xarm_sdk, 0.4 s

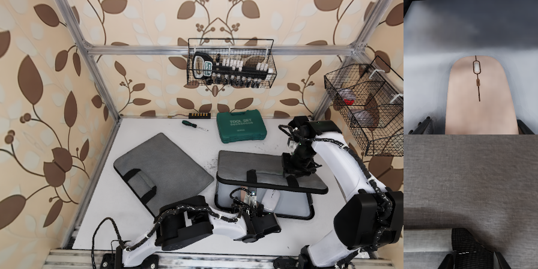R 279 -273 176, -2 1 -100, -11 -99 -1, 36. L 240 -127 18, 83 -8 -55, -12 -99 -4, 71. Camera -100 30 853, 64 4 -76, 3 -100 -2
right.set_servo_cartesian([279.2, -272.7, 176.0, -179.6, 1.5, -6.3])
right.set_gripper_position(326)
left.set_servo_cartesian([240.2, -127.0, 17.5, -176.0, -56.3, -10.4])
left.set_gripper_position(652)

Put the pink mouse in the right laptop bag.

right.set_servo_cartesian([282.0, -272.6, 177.0, -179.9, 0.6, -6.8])
right.set_gripper_position(0)
left.set_servo_cartesian([183.6, -124.3, 50.4, -177.8, -59.0, -8.7])
left.set_gripper_position(656)
